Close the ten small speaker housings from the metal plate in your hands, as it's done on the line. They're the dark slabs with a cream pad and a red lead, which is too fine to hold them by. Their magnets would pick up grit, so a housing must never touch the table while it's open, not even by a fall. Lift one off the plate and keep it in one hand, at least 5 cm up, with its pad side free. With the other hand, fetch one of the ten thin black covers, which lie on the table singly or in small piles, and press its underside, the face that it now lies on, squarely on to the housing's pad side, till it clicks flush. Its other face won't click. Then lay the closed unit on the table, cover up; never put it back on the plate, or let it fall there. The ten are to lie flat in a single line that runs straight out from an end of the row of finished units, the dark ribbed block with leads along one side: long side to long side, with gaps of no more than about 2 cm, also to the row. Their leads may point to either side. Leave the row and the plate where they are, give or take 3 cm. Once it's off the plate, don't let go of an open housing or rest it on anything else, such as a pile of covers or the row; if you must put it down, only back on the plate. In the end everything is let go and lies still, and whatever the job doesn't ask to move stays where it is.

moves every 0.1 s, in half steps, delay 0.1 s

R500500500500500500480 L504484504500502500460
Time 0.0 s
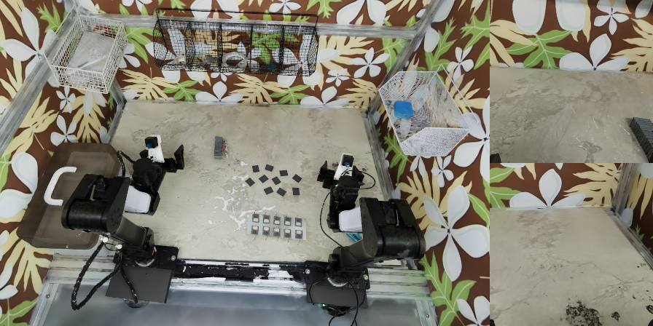C558 R591703374526525593596492475092 L439699388515516598599491487091

R500500500500500500480 L508466508500502500460
R500500500500500500489 L541432528496510502463
L572404548492518504483
L615406556478526509491
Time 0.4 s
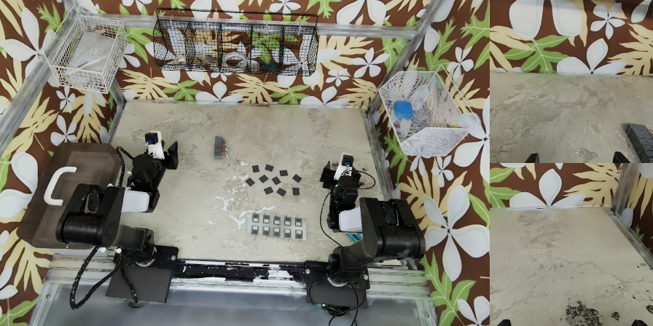C558 R591703374526525593596492475072 L442692390517515597598491484040

L633434547463528514500
L646468527453530520500
L647488513449530527500
L650504493448532533500
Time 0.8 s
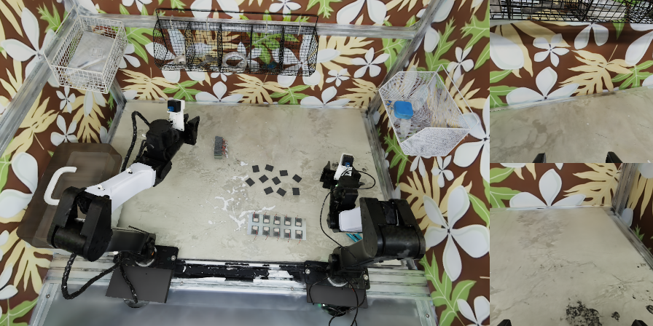C558 R591703374526525593596492475072 L466672399535522591594493466035

L653506478450532539500
L652508456456532540500
L649510443460534542500
L640522425464534546500
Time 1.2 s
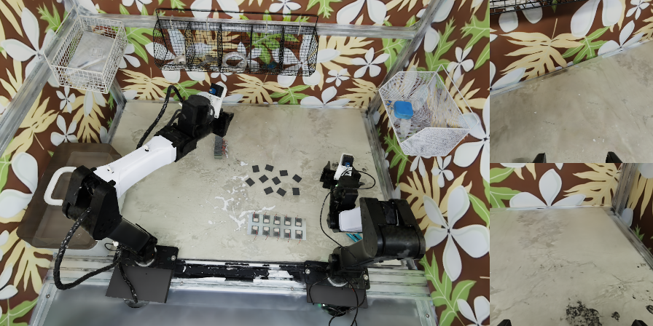C558 R591703374526525593596492475072 L495666397548544576585497448035

L634526415468534548500
R502482500502498500500 L625534400472534549500
R502464500504498498500 L619536390475534551500
R510414500515488489500 L604544377479534551500
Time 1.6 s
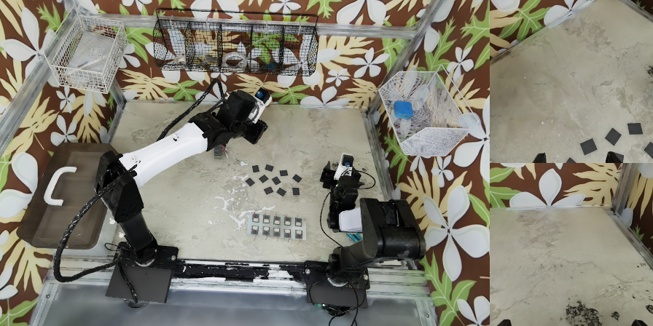C558 R591702374526525593596492475072 L522666384553563557572503431035

R518378499523480481500 L594550369481534553500
R523350489532468460500 L575560360485534555500
R513342481537456442500 L567564356489534555500
R496362466532452424500 L549572349493536556500
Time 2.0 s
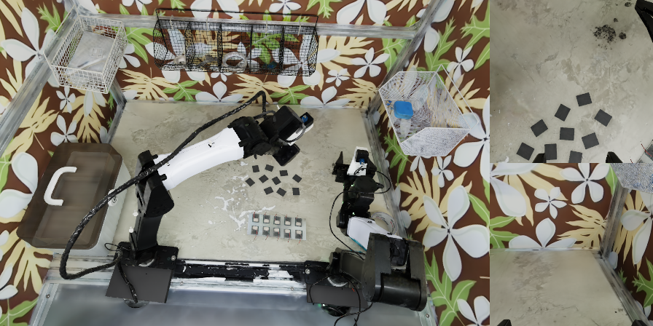C558 R598681372523504597596485477072 L543671362548578540554510416035

R480378457530450412500 L536576348495536556500
R461394446529452402500 L518582347499536558500
R453404438529454396500 L506586347501536558500
R445424435525458393500 L485596357503534560500
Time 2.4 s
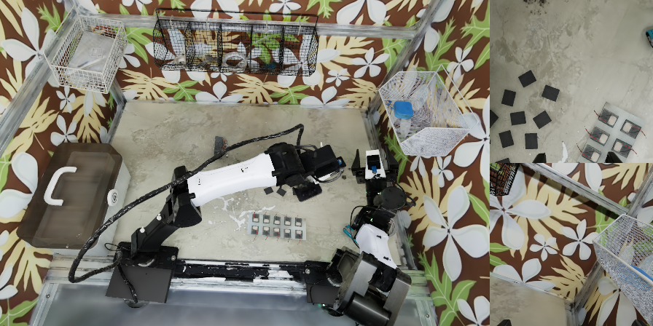C558 R601665365508486599589456486072 L553679339539587530534517407035

R440440431521462389500 L471600367505532560500
R443460439515468399500 L458600412507522556500
R447476447510472409500 L456596452506512548500
R456490462505478432500 L461574490506504536500
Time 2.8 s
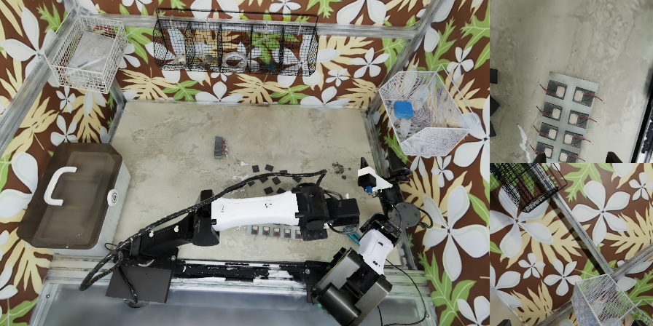C558 R597655353482477596554417491072 L554695314519595524508523403035

R467496474502484450500 L471556511505500528500
R477496487500488468500 L477538513505500520500
R488496495501494482500 L481526511505500516500
R496494498500498492500 L483512511504500510500
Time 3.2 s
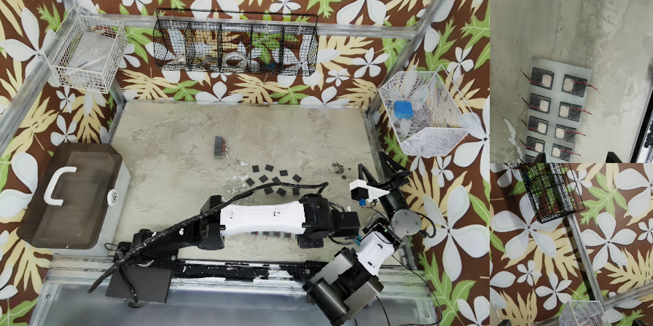C558 R592655349469481593532406492072 L552702312509597524505524403035

R502496500 L485510511504500510500
R504496502 L485510511504500510500
R508498504 L487506511504500508500
R508498504 L488504509504500508500
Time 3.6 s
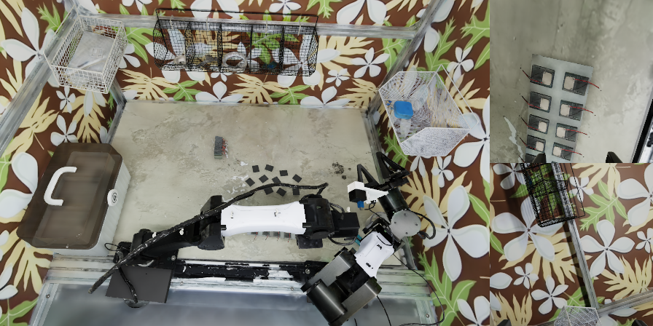C558 R591654348467482593528404491072 L551703313508597525504525403035

R506498502 L492506506502500506500
R504500502 L494506504
L496504502
hold
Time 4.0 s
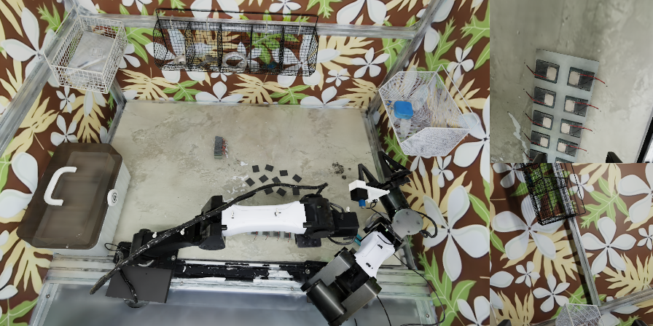C558 R592654349468483593530405492072 L550703314505596526503526404035

hold
hold
hold
hold
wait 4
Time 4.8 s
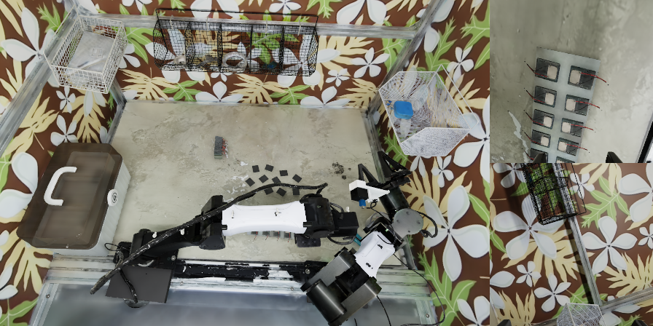C558 R592655349468483593530405493072 L550703314505596526503526404035

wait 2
L504496500500490496506
L504492500500482492506
L510490503497460482500
L514490507495438474500
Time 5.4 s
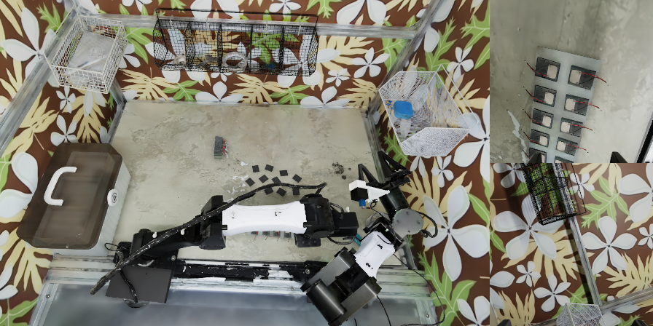C558 R592654349468483593530405493072 L550704314505596526507526404041

L521492511492418464500
L525492513490404458500
L527490515488398455500
L533474514487394449500
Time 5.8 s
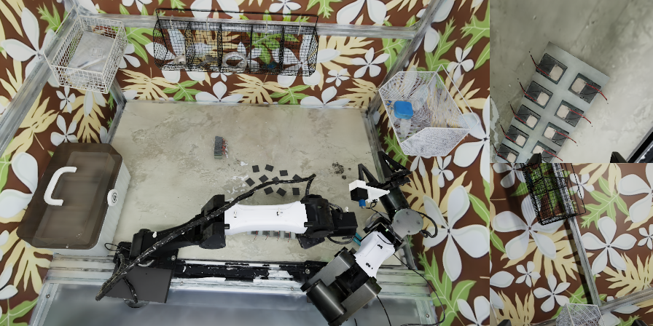C558 R592654349468483593530405492072 L551708315505596527542522412041

L535468512487392447500
L535462512485392445500
L533460510485394445500
L531462510483398447500
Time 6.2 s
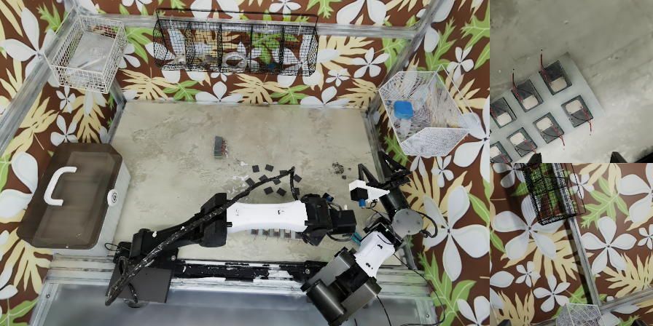C558 R592654349468483593530405492072 L554711316508596527582509443041

L526476509486418457500
L522492507490438468500
L516500503493460480500
L512500499495476486500
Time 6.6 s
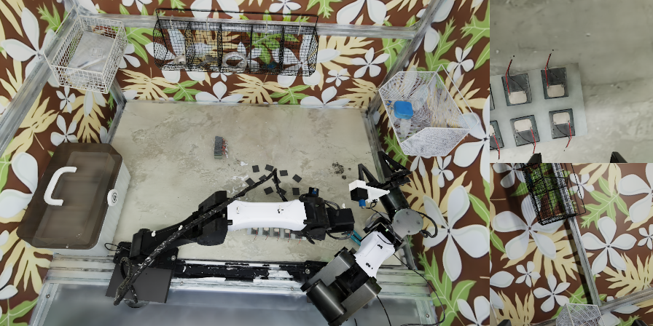C558 R592654349468483593530405492072 L556713317512595527597495477041

L510498500496486492500
L506498500498492494500
L506494500498494494500
L506494500498496496500
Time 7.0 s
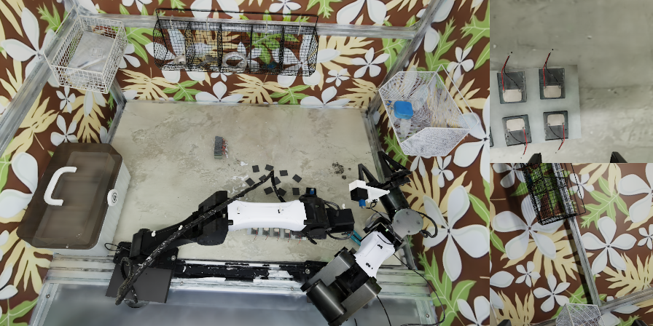C558 R592654349468482593530405492072 L557714317513595527598492483041

L504494500498496496500
L504494498
L504494498
L504494500
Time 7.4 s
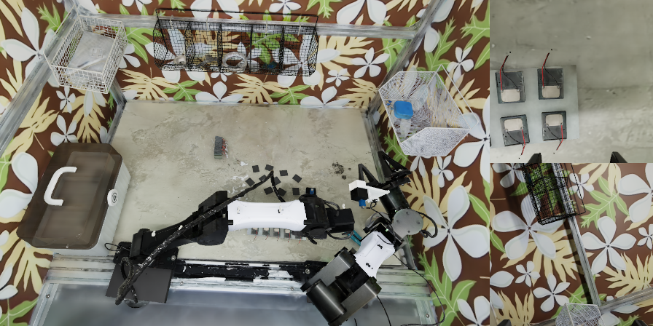C558 R592654349468482593530405492072 L557714317513595527598491484041

L504494500
L504494500
L504494500
L504494500
L502494500
L502494500
L502496500
L500496500
hold
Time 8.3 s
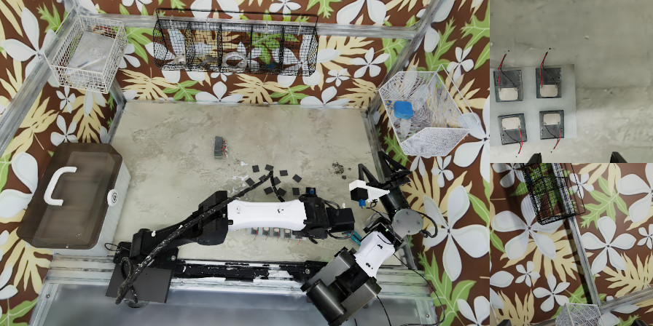C558 R592654349468482593530405492072 L558714317514595527598490485041

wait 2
L496516500500500504493
L494534502500498508493
L490558502499498514495
L486580503499498518500
L484588503499498520500
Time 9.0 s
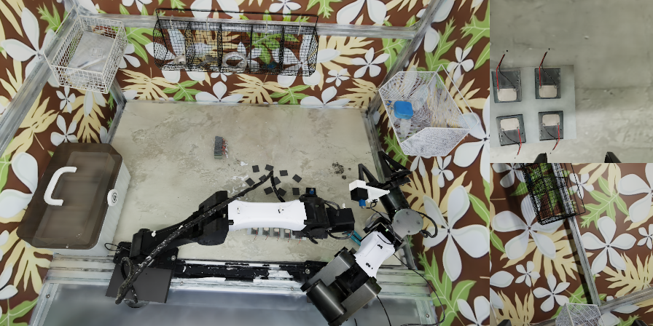C558 R592654349468482593530405492072 L558715317513596527598491485034

L484578501499498520500
L486560501499500514500
L488546501499500512500
L488536501500500510500
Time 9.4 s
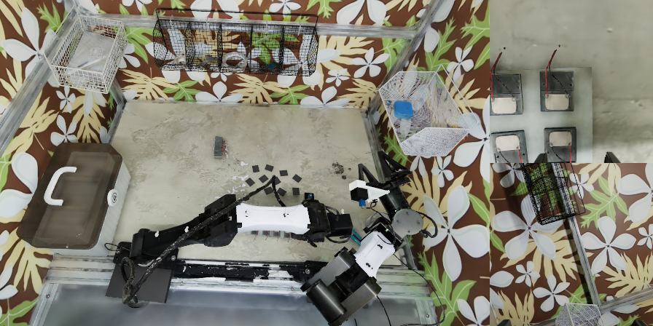C558 R592654349468482593530405492072 L557724317507596526599497485034

L488538501500500510500
L486540501501500512500
L486544501501500512500
L486544501501500512500
L486542501500500510500
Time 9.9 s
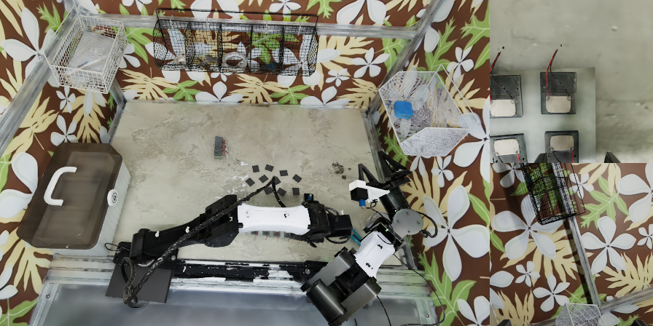C558 R592654349468482593530405492072 L556726317506596526599498485034

L488540501500500510500
L486540501500500510500
L486538501500500510500
L486538501500500510500
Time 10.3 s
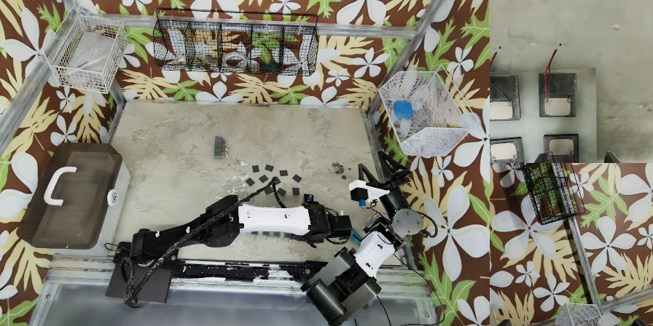C558 R592654349468482593530405492072 L557727317506596526599498485034

L484538501500500510500
L482538501501500512500
L482536501501500512500
L486530501500500510500
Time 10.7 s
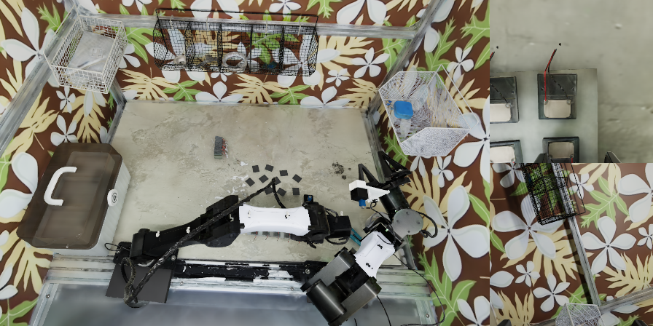C558 R592654349468482593530405492072 L556728317505596526599499485034

L488518501500500508500
L490512500
L492512500
L492512500
L492512500
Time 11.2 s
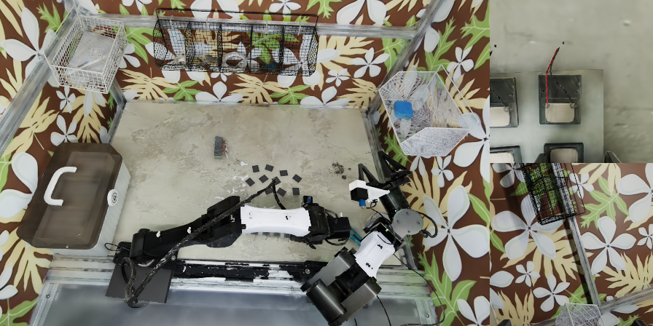C558 R592654349468482593530405492072 L556730317504597526599500485033

L492512500
L492512500
L492510500
L492510500
L492510500
L492510500
L492510500
L492510500
L492510500500500504491
L492510500500500504491
L496510500500500502495
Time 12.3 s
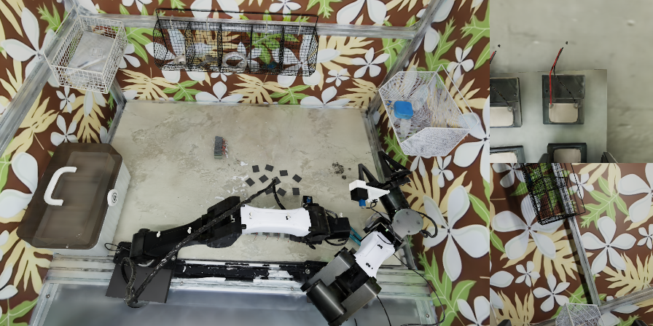C558 R592654349468482593530405492072 L555730317502596526599502485027

L500510500
L502510500
L500510500
L500510500498500500494
L502510500498500500495
L502510500
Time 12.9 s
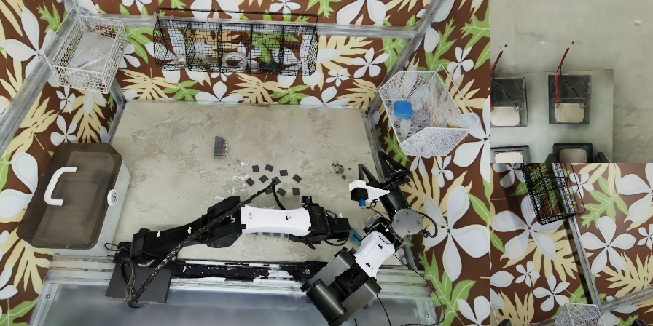C558 R592654349468482593530405492072 L555730317501596527599503485021

L502510498
L504510500
L504510500
L506494500498500496489
L510480500500500492489
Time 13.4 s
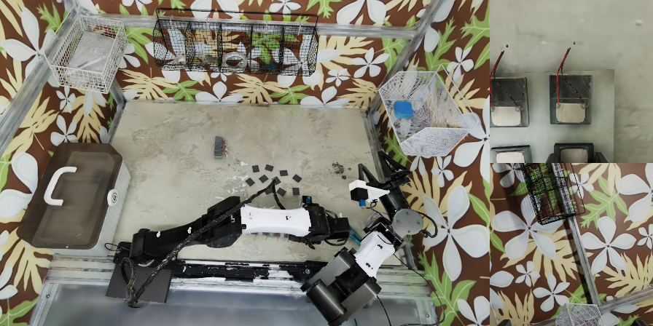C558 R592654349468482593530405492072 L555730317501596527599503485019

L518438505497500484492
L520394509497500478500
L524344531488502465500
L527294551483506449500
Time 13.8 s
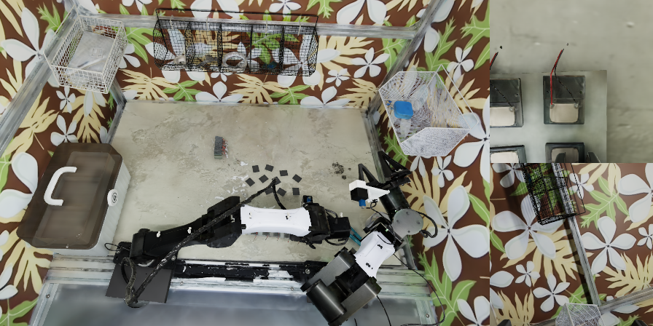C558 R592654349468482593530405492072 L555729318502597526599501485011

L527254569481512431500
L524232575480518417500
R482502505502492500500 L515238569487526409500
R466502510502484500500 L507254562493532404500
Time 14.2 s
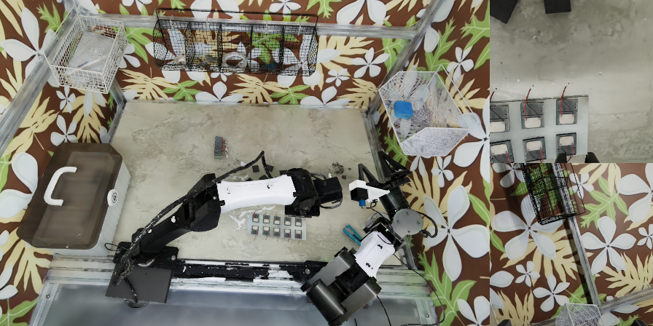C558 R592654349468482593530405492072 L553705331521596516597481488010

R421506518502466502500 L489268551505540402500
R383510524502452502500 L478264545515544395500
R351512515502440502500 L458260534532550388500
R342518508500438502500 L443252525546552384500
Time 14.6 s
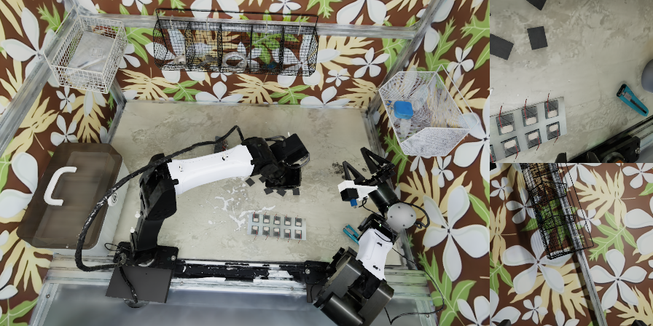C558 R577654351448481583531405497072 L543686343552585509585450481010

R341522490498440502500 L424264502564554383500
R341524478500442500500 L413274482578556384500
R348524458500444500500 L404304455593554391500
R351526445500444498500 L401320439603554397500
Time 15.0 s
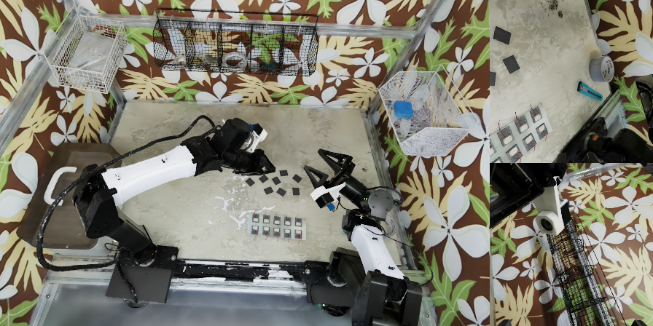C558 R548656347420480557531405510072 L525671347582557510555427460010

R360528429500446498500 L400350417613550406500
R368528416500448496500 L399370405622546412500
R394524417502456496500 L415394396622542420500
R416522422502464496500 L427410396621538428500
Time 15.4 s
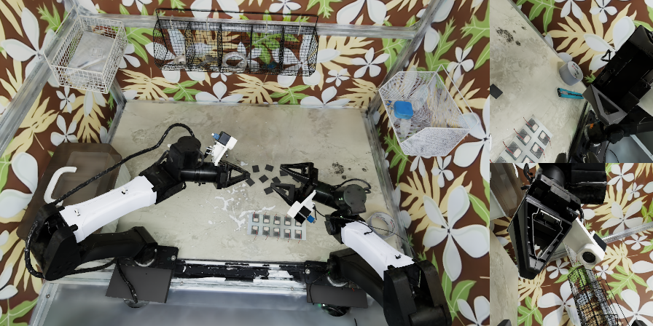C558 R527660336406481530526406521072 L509668340595528510527432432010

R445518447502478496500 L474410415599530441500
R462518462502484496500 L507410434580522452500
R481514483502494498500 L524404453562516459500
R492512492 L522410465548510466500
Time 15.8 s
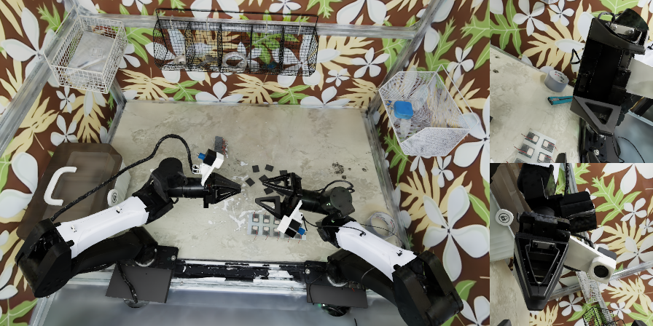C558 R515661325402482512521405524072 L503671331600509503506456411010

R498508496 L507414480538504468500
R498506494 L497414482535502470500
R498506492 L491414484533502470500
R498508492 L491416480531504470500
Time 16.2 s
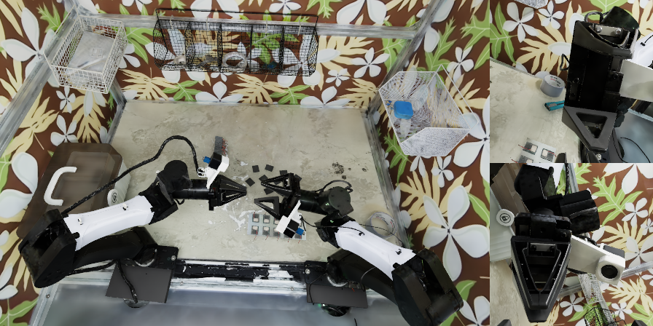C558 R514662325402482512520405525072 L507670329600505500502463407010

R498508494 L491418478529504473500
R500506494 L491420478529504473500
R500506496 L489428481525504477500
R500504496 L491442486519504481500
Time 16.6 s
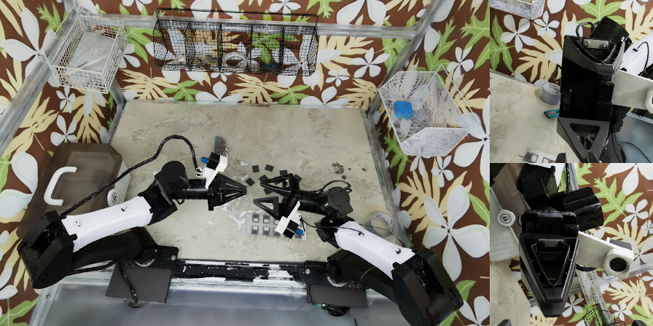C558 R514662325402482512520405524072 L507667328600502500500467406010

R500502496 L496462492511502487500
L500478498506502494500
L500486498
L500490498
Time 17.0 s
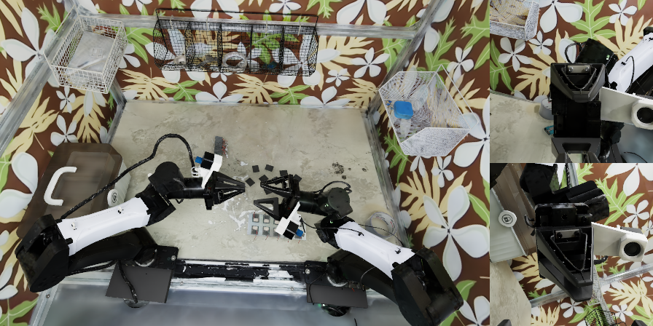C558 R514663324402483511520405524072 L506660327600494500498475403010

L500496498
hold
hold
hold
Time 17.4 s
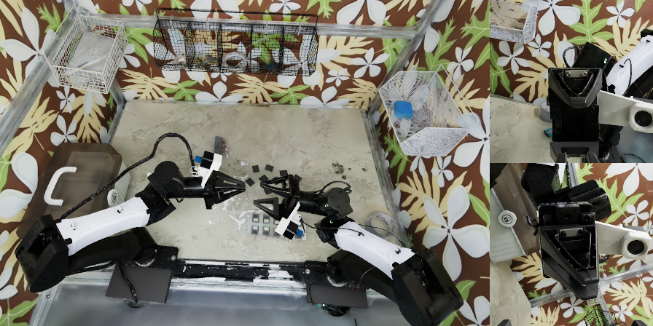C558 R514663324402482511520405524072 L507659327600493499497476403010

hold
L500502502500500500507
L500502502498500500507
hold
hold
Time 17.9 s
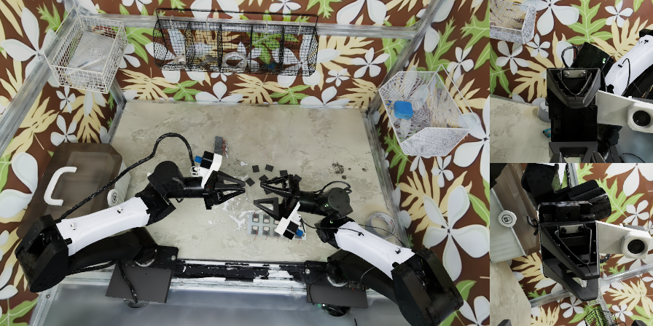C558 R514663324402482511520405524072 L507659327600493498497476403017

hold
hold
L488498505496498502525
L476494509494498502525
L489486523480496509513
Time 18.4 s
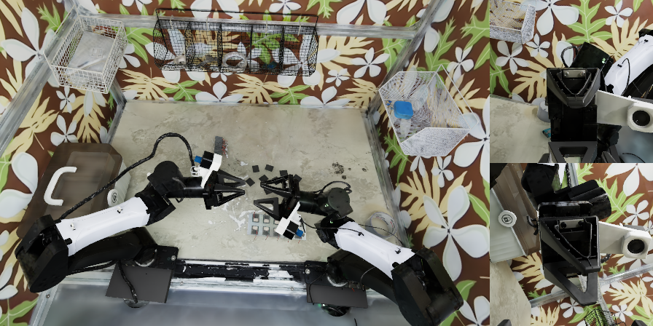C558 R514663324402482511520405524072 L506659327600493499497476403035

L507480530469496516500
R511498513500504500500 L532484534457496522500
R523496527500510500500 L542498540451494526500
R557490559500526502500 L548518542445492531500
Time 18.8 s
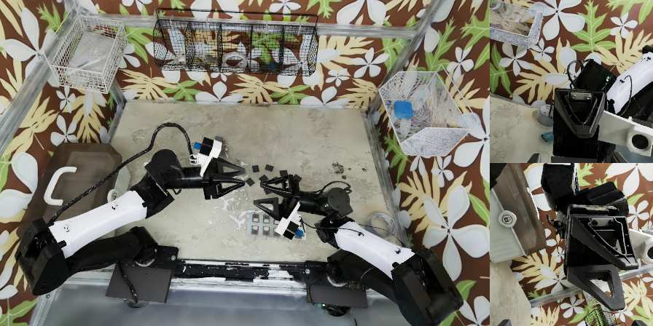C558 R515663325402483512520405524072 L507651331600496501499467406041

R586484586498540502500 L552526539446490533500
R617480596498552504500 L558526539444486535500
R633480592496554504500 L564526539444482537500
R646480579496556504500 L576536538440478543500
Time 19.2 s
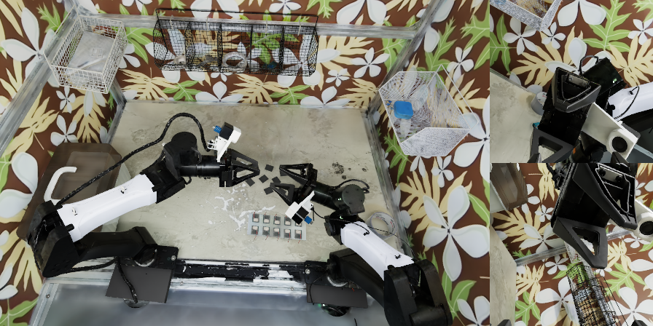C558 R529661339409481536526405516072 L516650336600509502507446416041

R653482564496558502500 L586550538436474549500
R658482544496558502500 L600574531431468562500
R662484530496558502500 L607596523429462572500
R663486512494558502500 L606626503434456583500
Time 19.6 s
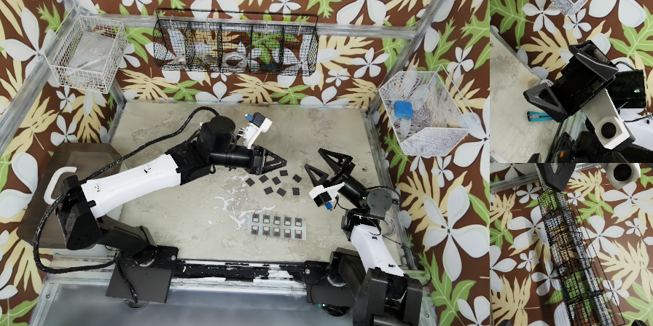C558 R556657351429480567531405504072 L534651341595530505526428436041

R660488498494558502500 L595650487440450591500
R637488483494552502500 L572674464455446598500
R613490474494544502500 L552688451467446602500
R575492478494530502500 L519696439485446601500
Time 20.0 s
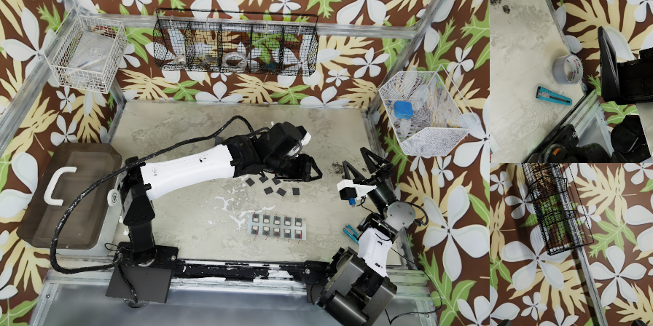C558 R583656352457481588530405494072 L557666335577564506561430462041

R551496483494520504500 L497698432497448598500
R528498493496508504500 L467692436511452592500
R516500497496502506500 L455678442520458583500
R512500501496502506500 L442654471521468569500
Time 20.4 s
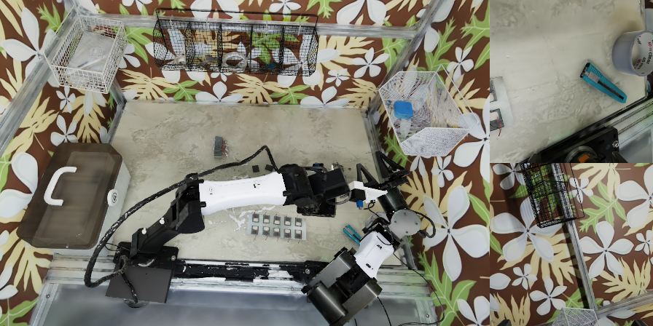C558 R590654349467481592527404491072 L566691320544588514588459477041

R508500500496502504500 L442630497521476555500
R502494498 L443606515516482543500
R504498500 L451580522512486533500
R506500504 L459550522509490526500
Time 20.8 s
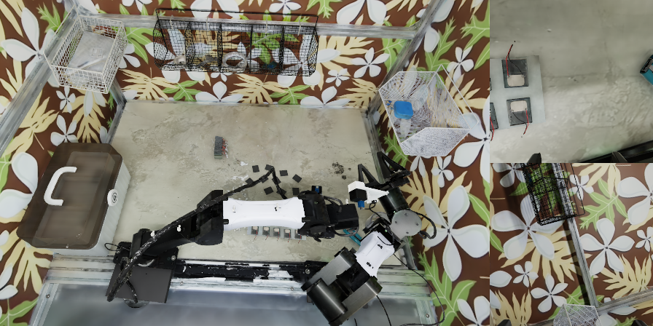C558 R591654348468482593527404491072 L563708315524594522596479483041

R508500504 L463540518509494522500
R506498504 L465536516507494520500
R506496502 L465534516507494520500
R502494500 L467534516507496520500
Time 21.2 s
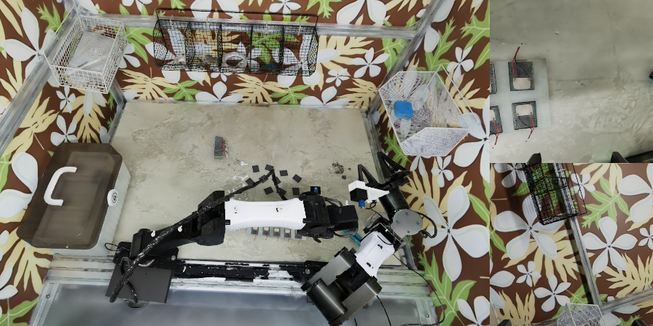C558 R592655349468483593529405493072 L562709315523595524597481484041

R500496500 L467534516507496520500
L469532514505496518500
L474526509505496514500
L484514505502498508500
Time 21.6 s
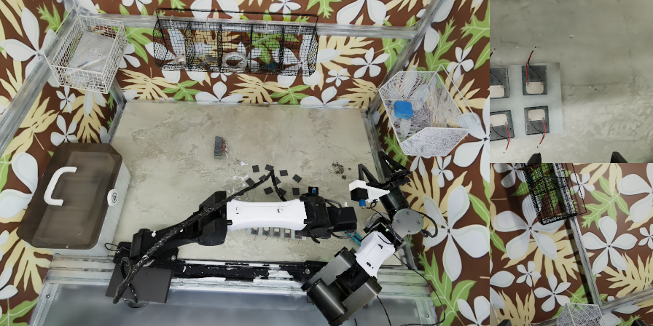C558 R592655349468483593530405493072 L560712317517595526598487485041

L494504502
hold
hold
hold
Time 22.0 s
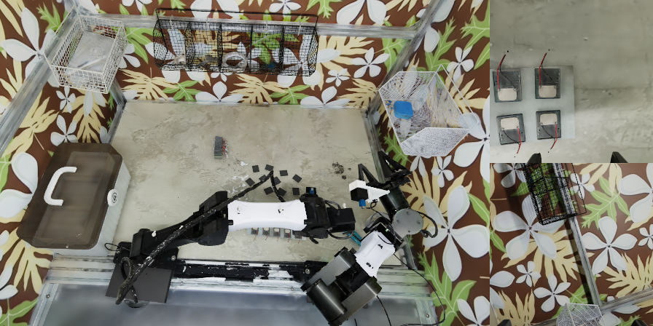C558 R592655349468483593529405493072 L558713317514595527598490486041

L498510500498500502492
L496522502498498504492
L490544502498496510495
L486566503499496514500
L486570503499498516500
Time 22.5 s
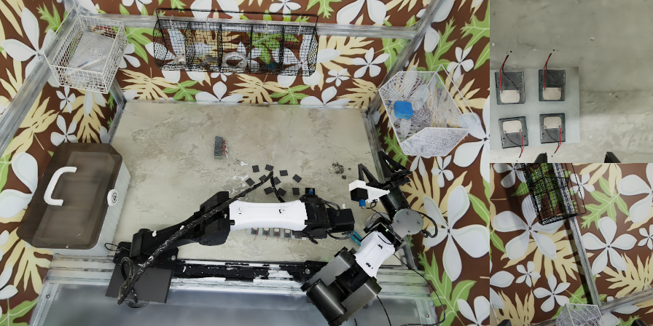C558 R592654349468483593529405492072 L557717318511596527599493487034

L488562501499498514500
L496540500498500508500
L498522500
L502508500
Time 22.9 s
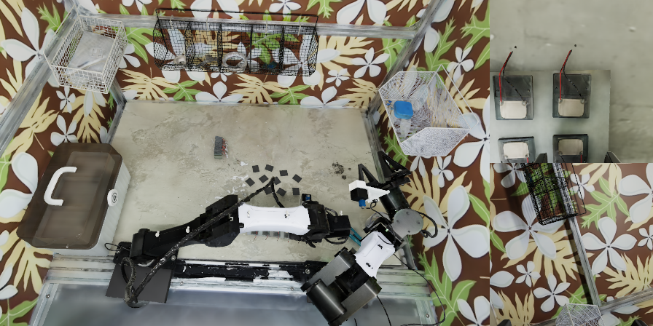C558 R592654349468483593529405492072 L554727318502596526599501487034

hold
L506494500
L506494500
L506494500
